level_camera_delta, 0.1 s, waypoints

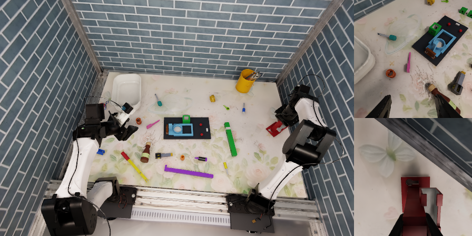R 566 822 472, 22 97 14, 54 0 -84, 26. L -188 728 392, 53 67 52, 70 1 -72, 60. Camera 911, 2 86 51, 100 -2 0

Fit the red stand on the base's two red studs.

R496486498500500500490 L500501499500500500501
